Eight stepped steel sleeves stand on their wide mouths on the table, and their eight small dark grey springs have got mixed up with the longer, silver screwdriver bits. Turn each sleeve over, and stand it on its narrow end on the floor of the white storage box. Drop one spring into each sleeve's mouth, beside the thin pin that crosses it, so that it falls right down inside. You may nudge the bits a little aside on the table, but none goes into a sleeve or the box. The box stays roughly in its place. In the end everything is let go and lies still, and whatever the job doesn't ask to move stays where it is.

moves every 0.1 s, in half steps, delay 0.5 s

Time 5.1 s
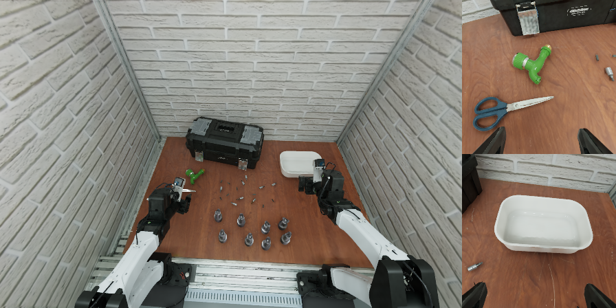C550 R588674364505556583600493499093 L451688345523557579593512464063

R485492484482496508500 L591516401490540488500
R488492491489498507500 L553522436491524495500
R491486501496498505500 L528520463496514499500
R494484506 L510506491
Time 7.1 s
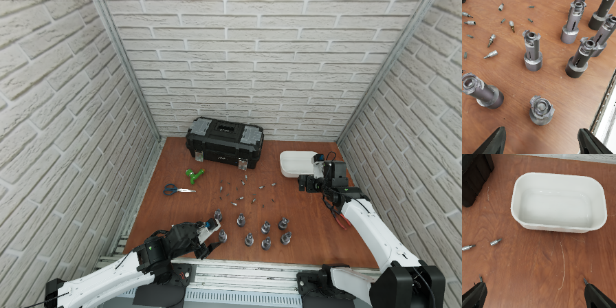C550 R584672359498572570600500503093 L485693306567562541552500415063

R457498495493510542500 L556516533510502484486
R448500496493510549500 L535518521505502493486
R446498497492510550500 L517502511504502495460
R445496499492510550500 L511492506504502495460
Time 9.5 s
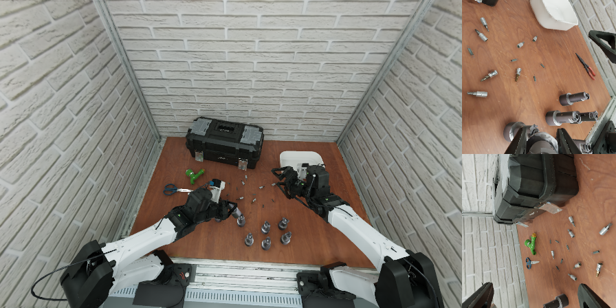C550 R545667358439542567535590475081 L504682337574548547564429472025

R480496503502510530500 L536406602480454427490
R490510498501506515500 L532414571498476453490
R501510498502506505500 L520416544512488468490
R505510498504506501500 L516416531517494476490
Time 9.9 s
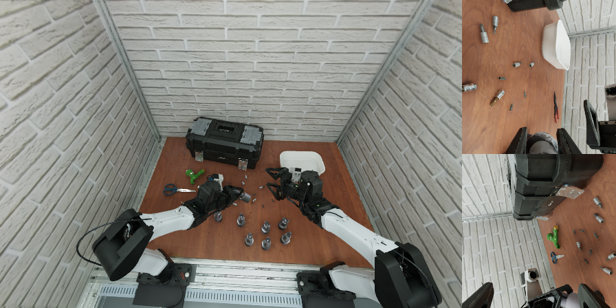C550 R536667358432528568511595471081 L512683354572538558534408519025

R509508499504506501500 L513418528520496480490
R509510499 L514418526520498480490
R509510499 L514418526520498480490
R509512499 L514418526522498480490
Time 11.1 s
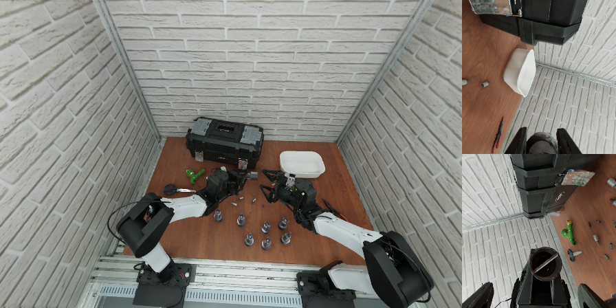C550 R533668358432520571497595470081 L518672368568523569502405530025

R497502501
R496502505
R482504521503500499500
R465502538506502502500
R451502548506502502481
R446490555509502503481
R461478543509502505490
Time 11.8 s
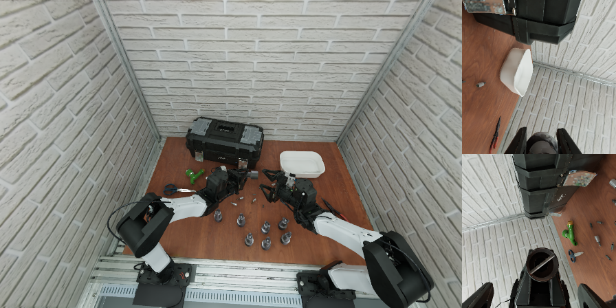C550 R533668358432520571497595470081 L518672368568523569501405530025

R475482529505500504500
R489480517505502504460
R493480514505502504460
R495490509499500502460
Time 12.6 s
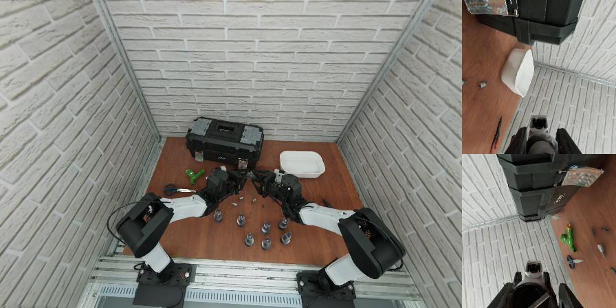C550 R523672365432520571498596471037 L517673368568524569502405530025

R496500505 L501496498501500498540
R497500503 L503500499500500500540
R501484504 L503520499494500504518
R501484504 L490520488492500504513
R501480503505498504490 L475522474492500505505
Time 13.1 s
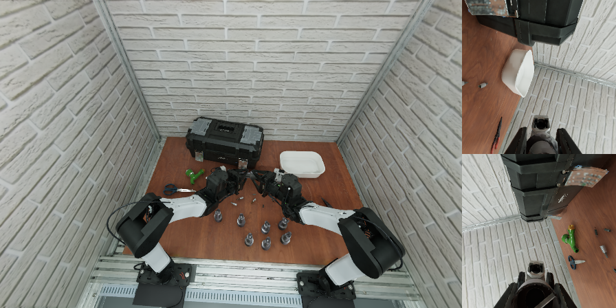C550 R523672366432520571499596471037 L517672368568523570502405530031

R515476501507498505490 L459522453492502510500
R527476497509496505490 L450522439494506517500
R548492496505492493490 L451536436505518540500
R570506495503488480490 L453554436517530566500
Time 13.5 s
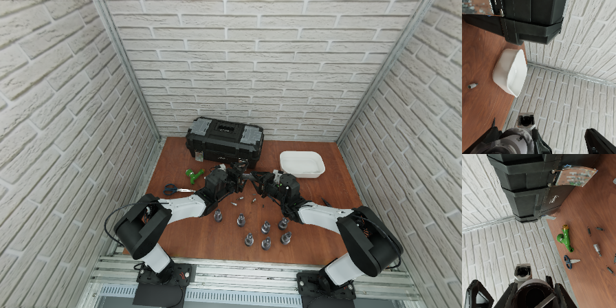C550 R523675365432524570500594467037 L517668368568519571499404526080

R598516505507478451490 L448590432521536588482
R614518515509466427490 L444618427520540603482
R634500542517462412490 L439622421520542609489
R644484560522460408490 L437616422521542607500
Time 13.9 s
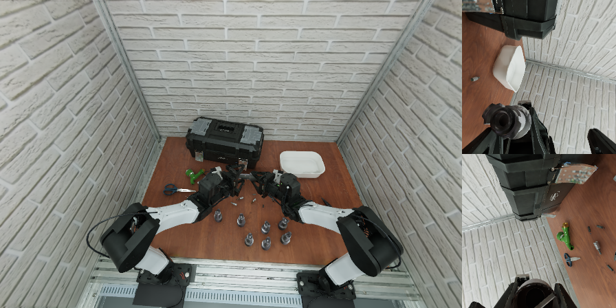C550 R525676366432525569500594466037 L511662360570514570499402521080

R648488566521460406490 L433612421521542607500
R649510564512462402490 L431610420520542609500
R650522560506464400490 L430610424523540606500
R657518565507468398490 L431604431529540604500
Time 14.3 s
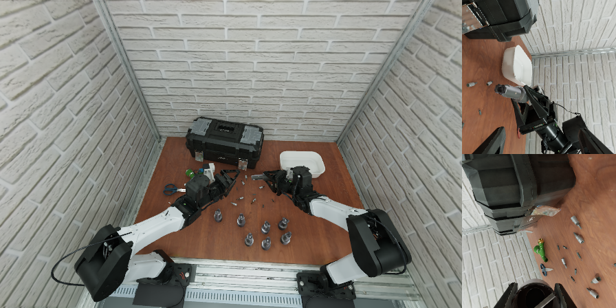C550 R545680373440546565528589464037 L503660352573522565532405496063

R663506572509470397490 L431618439534538601500
R668498577509472397490 L431642443536534600500
R667498586513474398490 L428676440529532602500
R664500593514476401490 L425688437525528602500
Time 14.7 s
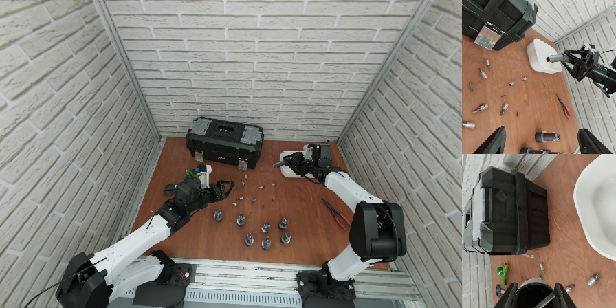C550 R570675389458563566569569478037 L495663343570537560564430468062

R627528578516484425490 L442656443513522581500
R591548565518490449490 L454624451504516561500
R546568538514492473490 L467590467491508542500
R519576524510494489490 L473576473485504531500
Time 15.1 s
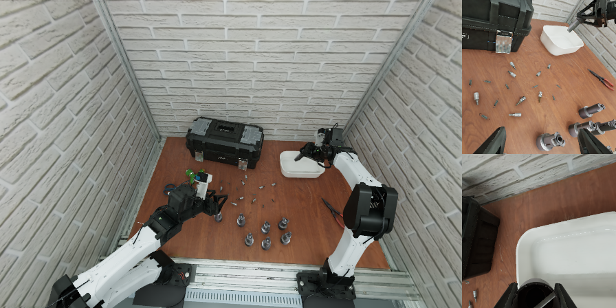C550 R596675405485573567595529490037 L487672336564546562577470444062

R506570513506496494490 L477570477480502525500
R504558508505496498490 L477570475481502523500
R505540508508496496490 L477568475479500522500
R505528510510496497490 L479568475479500522500
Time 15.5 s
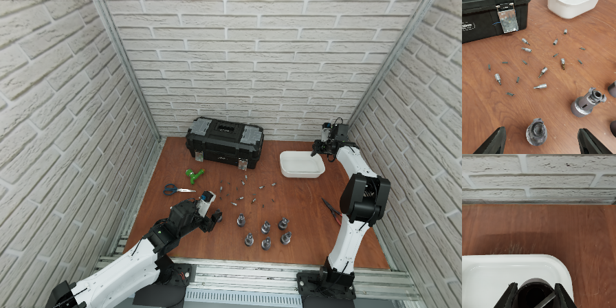C550 R612683415503572570600501495037 L483684330557552563575497434062

R504524508510496497490 L478566477479500522500
R503524503505496498490 L478568477479500522500
R502518501 L480560478482500521500
R502510501 L483548481485500518500
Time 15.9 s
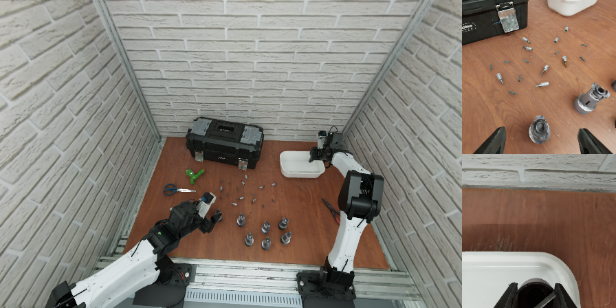C550 R613697415502573568600501496037 L483685330557552563575498434062

R503504503505498498490 L488532487489500513500
R503500503505498498490 L492518493494500506500
R503500503505498498490 L497508497
L498502499
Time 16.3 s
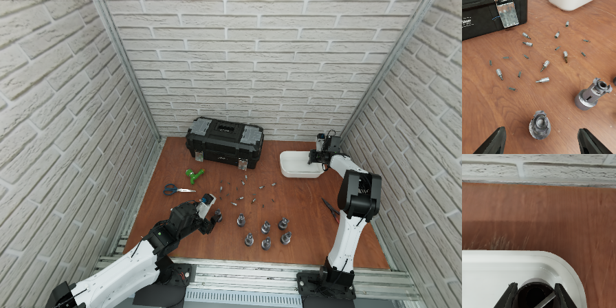C550 R613700415502573568600500496037 L481688328555557562575499434062

hold
hold
L502496501
L502496501
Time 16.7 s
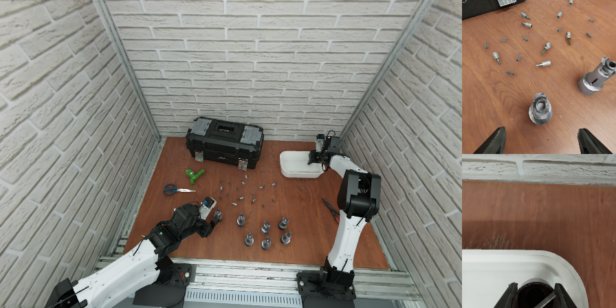C550 R613700415503573569600500496037 L480693326552563558575500434062

L502496501
L502496501
hold
hold
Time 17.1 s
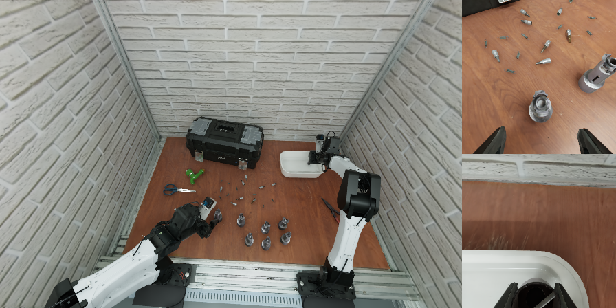C550 R613700415503572569600499497037 L480693326551563558575500434062

hold
hold
hold
R498498499499498502514 L506496506503500497500
R498498499499498502514 L509494510504500495500
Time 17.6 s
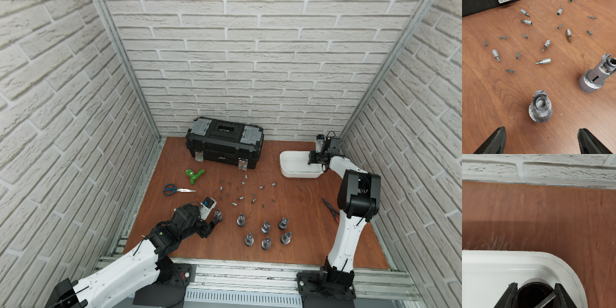C550 R613700415503572570600499497037 L480693326551563558575500434062

R498500499500500500513 L530494534512500490500
R500506494 L547500553518500485500
R498504487491500501500 L554522562516500486500
R498498482489500502500 L555528565516500486500
R497480480489500502500 L540524548512500491486
R498460482491500501500 L528520529506500494486
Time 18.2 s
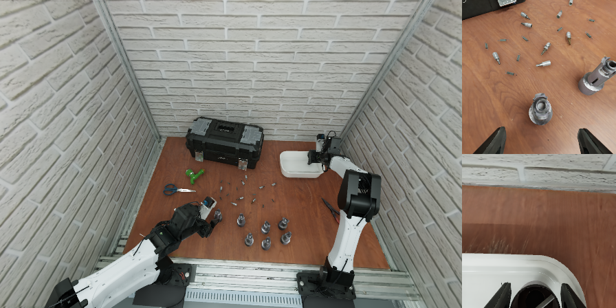C550 R613699416502570572600500498049 L481692328552561559575500434062

R497432480489502502500 L515502516506500494460
R494412476488502504500 L506502506503500497460
R470384459487506519531 L501502503503500499466
R444372442485508537531 L499502502500500500477
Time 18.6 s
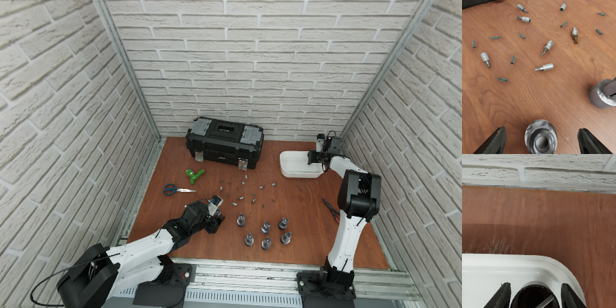C550 R613700416502571570600500498049 L487704334551564558575500434056

R412386430489512555517 L501502503501500498477
R392404429493512566500 L503500503501500498477
R377448422491512573500 L499504497499500504490
R368488417486510576500 L493506491495502507490
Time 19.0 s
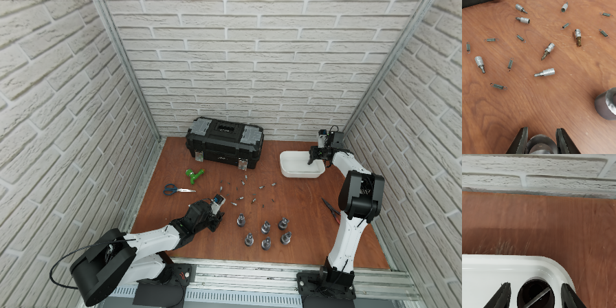C550 R613688415501572570600501497063 L488705336552562559575500434024

R371512415483510577500 L494478487483496500490
R375510421486512576500 L495452485472490494490
R378496426488512574500 L526390511459476460490
R380482431492512576500 L560332547453460424490
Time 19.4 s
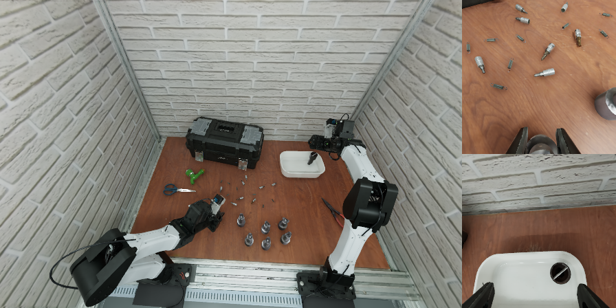C550 R602666408487568573597525493080 L488705336552562559575500434024

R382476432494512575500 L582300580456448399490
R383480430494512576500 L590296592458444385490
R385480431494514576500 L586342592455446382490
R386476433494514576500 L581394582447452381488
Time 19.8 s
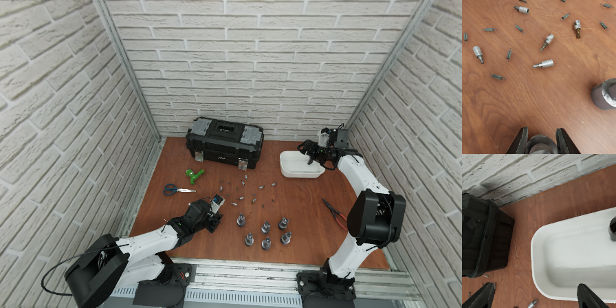C550 R583669394467565568582556486080 L487702333550569552577492437024

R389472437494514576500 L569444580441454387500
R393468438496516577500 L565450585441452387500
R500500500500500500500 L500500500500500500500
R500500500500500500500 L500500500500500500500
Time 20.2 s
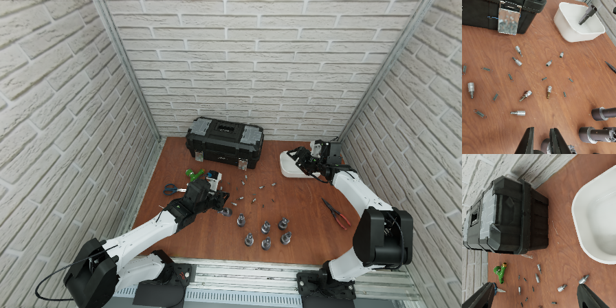C550 R566668381450553569557580481080 L499673347565549558575444463000

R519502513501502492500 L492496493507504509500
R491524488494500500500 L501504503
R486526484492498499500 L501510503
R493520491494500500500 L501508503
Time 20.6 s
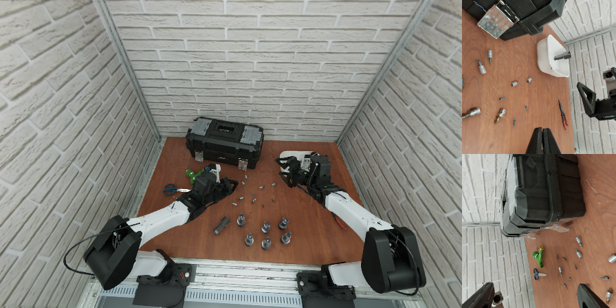C550 R548667370437538568531592477080 L507674356569540560551414498000

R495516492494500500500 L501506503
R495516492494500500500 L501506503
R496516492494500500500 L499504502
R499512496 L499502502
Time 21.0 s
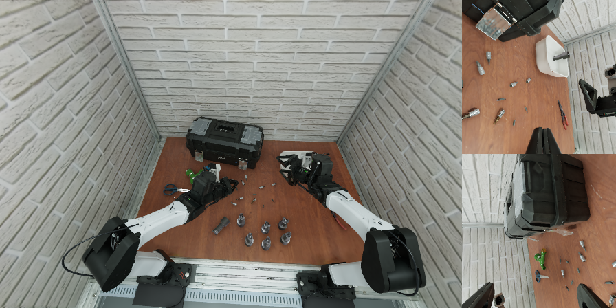C550 R553665373440538570534592480080 L506673355569540560554416492000

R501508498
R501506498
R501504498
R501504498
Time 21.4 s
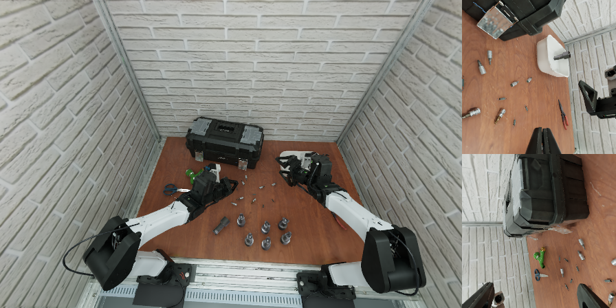C550 R552666372439538569534592479080 L506674355569540560554416494000

R501504498
hold
hold
hold
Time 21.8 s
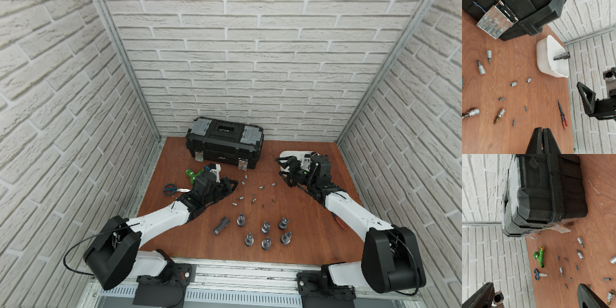C550 R552666372439539569534592478080 L506673355569540560554416494000

hold
L498504495501502504540
L496508492501504509540
L479522465511518534532
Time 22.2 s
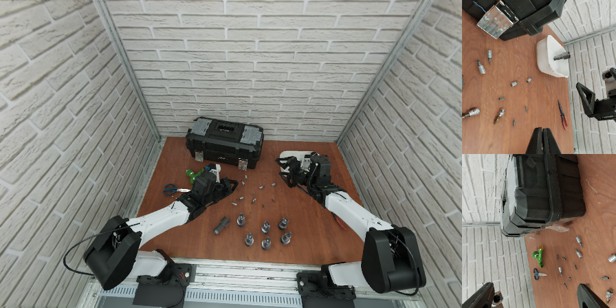C550 R552667372440540569534591477080 L506673355569540560554416494000

L463534438519532560508
L449542418531542575500
L444544412542546579500
L444576408545546582500
L443602409546544585500
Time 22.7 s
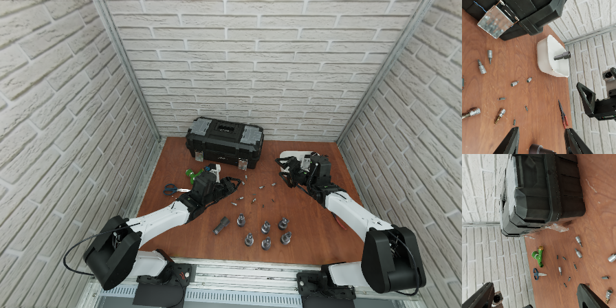C550 R552667372440540569534591477080 L506675355569542559556418492042

L438616412544542586500
L434616419544540586500
L445592429538534571500
L456572439530528558500
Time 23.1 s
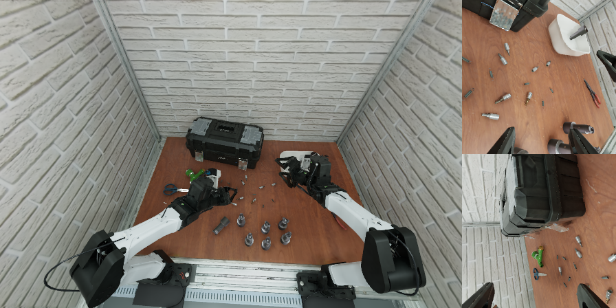C550 R552667372440540569534591477080 L499680342564554555575443467046

L475538463519518535500
L486514480511510517500
L491500495506504506500
L494496498505502504500
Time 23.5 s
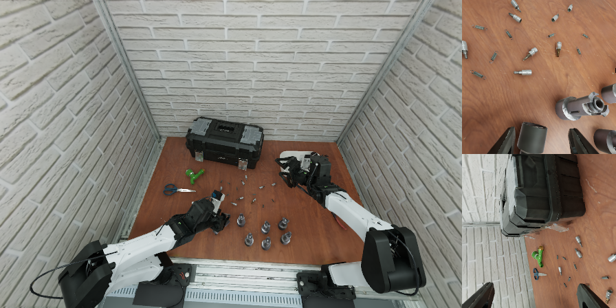C550 R552667372440540569534591477080 L490702325551569551579486440046

L494498498
L496498499
L497498497
L497498497
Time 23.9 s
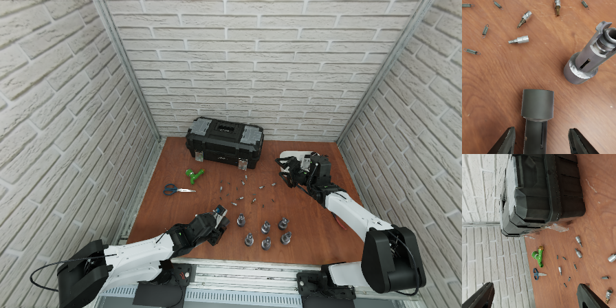C550 R552667372440540569534591477080 L489706321548571552576496435046

L496498499
L496498501
L496500499
hold
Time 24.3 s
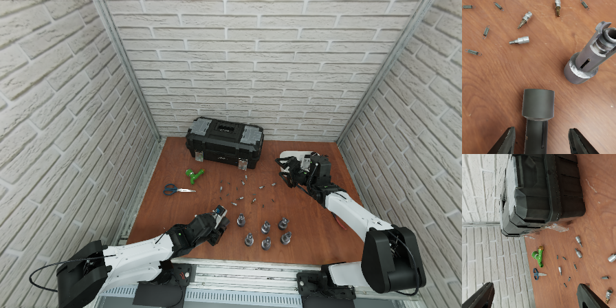C550 R552667372440540569534591477080 L489706321548571552576497435046

hold
hold
hold
hold
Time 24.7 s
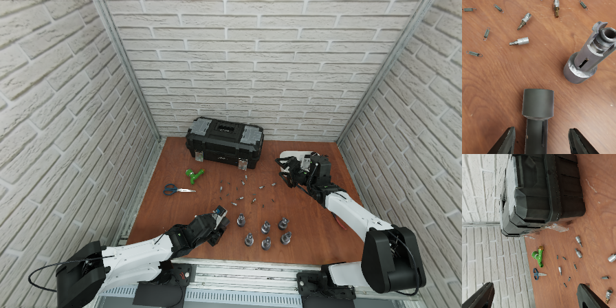C550 R552667372440540569534591477080 L488705321547571552575498434046

L504498501
L506498502501502496500
L514506509505506491500
L522514514511510487500
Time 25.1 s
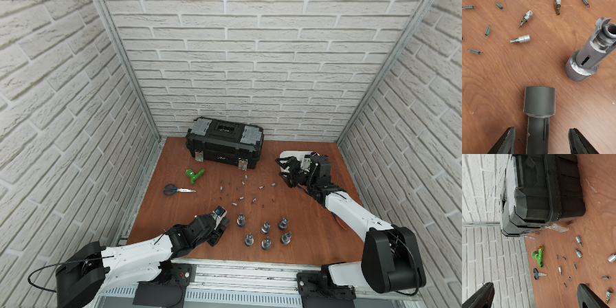C550 R552667372440540569534591477080 L488705321547571552575499434046

L517532512508512490500
L509540510505510493500
L502528507501506496500
L499520502499502497500
L502506501
L502504501
L502504501
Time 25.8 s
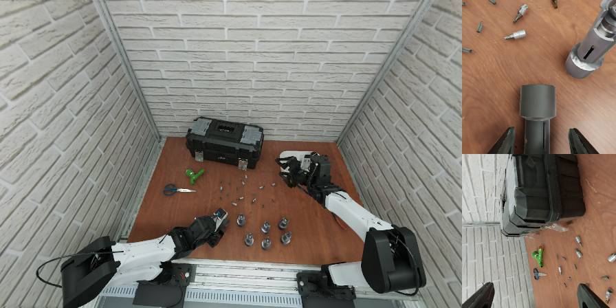C550 R552667372440540569534591477080 L488712321548571552573500432046

L502504501
L500504500
L500504500
L500504500
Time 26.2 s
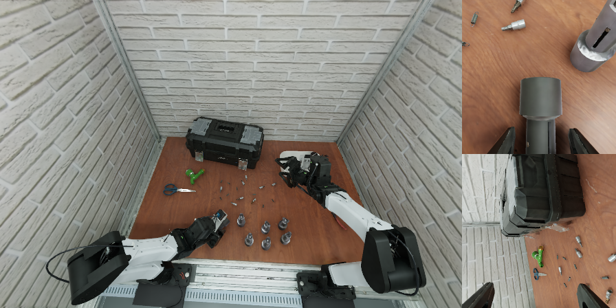C550 R552667372440540569534591477080 L488714321549570552572501431046

hold
hold
hold
hold
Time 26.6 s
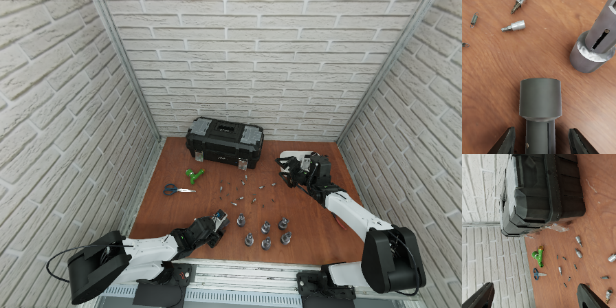C550 R552667372440540569534591477080 L488714321549570552572500431046

hold
hold
L498500499500500500460
R500498500 L498500499500500500460
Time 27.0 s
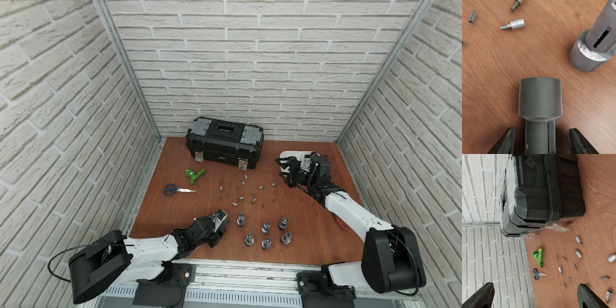C550 R552667372440540569534591477080 L488714321550570551572499431046

R494496498501502504500 L500500500500500500474
R489494496501502509500 L501500498500500500477
R484494492500504513500 L501500498500500500477
R483498489497504514500 L500500500500500500477
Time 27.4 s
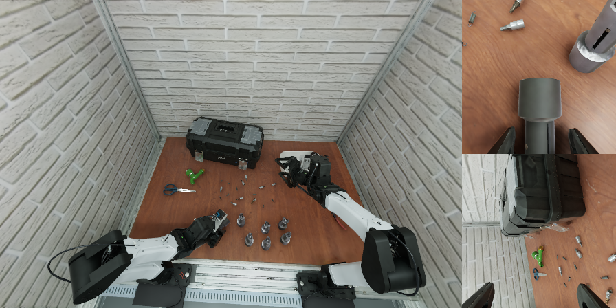C550 R552667372440540569534591477080 L488714321550570551572499431027

R483500488497506514500 L499502497
R483500488497506514500 L497504497499500502490
R485500488497506514500 L487496489495500509490
R484500490496506516500 L476488483490500516490
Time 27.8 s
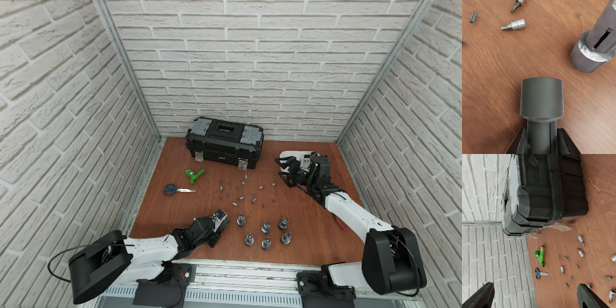C550 R550666371438538569531592478080 L488714321550570551572499431024

R484500490496506516500 L480464484489500513490
R484500490496506516500 L492442493494500506490
R485498488497506514500 L507410511506504506490
R484498490497506514500 L518380528519510507490
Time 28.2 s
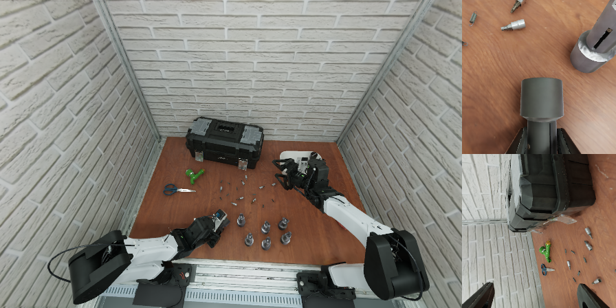C550 R547666368436535569526594476080 L488714321549570551572499431024

R484498490499506515500 L545334563547526511490
R484498490496506516500 L562300593572540518490
R485500488496508516500 L578292613591546520490
R485496488496508516500 L586298622599548521490
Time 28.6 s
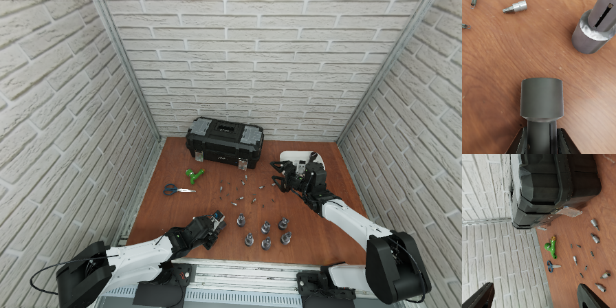C550 R544666366435532569520595475080 L483711318544577546572501430024

R484496490499506515500 L585332624606546519490
R486498491499506515500 L589352625611546517490
R486500491497506514500 L588372621612546515490
R485500488496508516500 L591376618614546513490
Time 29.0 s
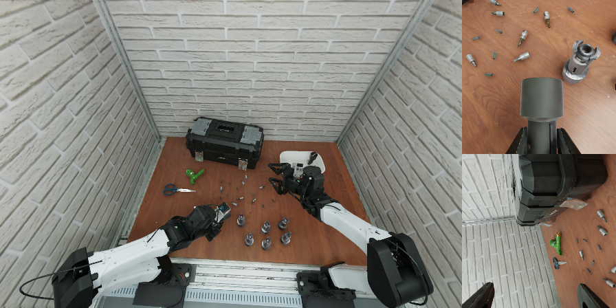C550 R540666363433528569513595473080 L493686328548568556555526421024

R484496490498508516500 L595376613615550512490
R486496491498508516500 L597374609617554512490
R489500494499506515500 L586382599602548507490
R489504494500506513500 L578384592590540503490
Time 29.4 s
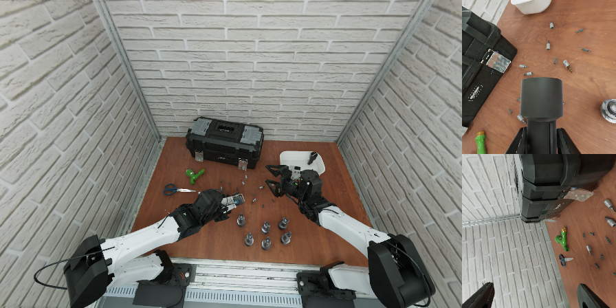C550 R537666361432525569508596472080 L501680342552556565530559425024

R493510495499504508500 L559388568565524491490
R497518497497502503500 L542400549544512484490
R502516501 L529404532531506479490
R501516503 L522408527527504478490
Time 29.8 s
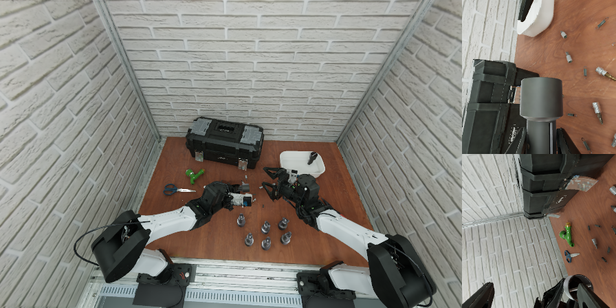C550 R534666358432522570501596471080 L510683356560543567499585447024

R501516503 L523410525525502479490
R503516503 L523410525525502479490
R501516503 L523410525525502479490
R501516503 L523410525525502479490
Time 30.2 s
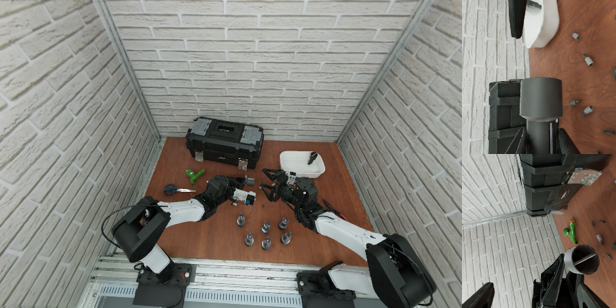C550 R533666357431519570499596472080 L514682362565537567490591460024

R501516503 L520418522523502478490
R501514503 L512438515519500483490
R502510501 L506462506510500489490
R500504500 L501482503506500494490
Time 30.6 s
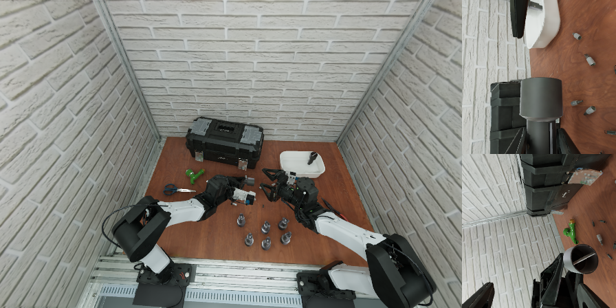C550 R533666357431519570499596472080 L515681363565536567490591461024

L500490500
L500494500
hold
hold
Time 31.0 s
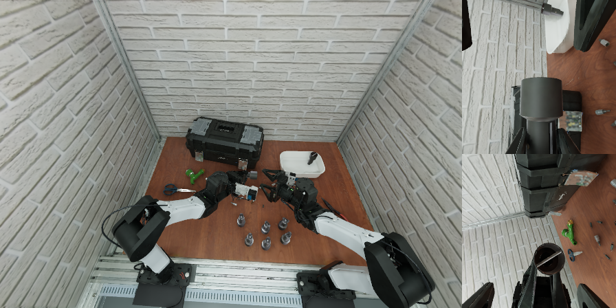C550 R533668357432521570498596470080 L517672366568524569497595469024

L498504499
L498504499
L498504499
L498504499
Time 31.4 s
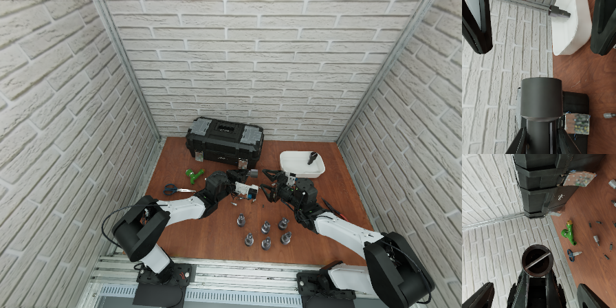C550 R533668357432521570498595470080 L517670366569522569499596471024

L498504499
L498504499
L498504499
R499500504 L499504497
R495500507502502501500 L499504497
R480500525 L501504498
R465496543506504502500 L499504497
R452494557505504504482 L501504498
R448486562507504505482 L499504497
R462478548507502505490 L499504497
R476482532505502504500
R491480518506502502460
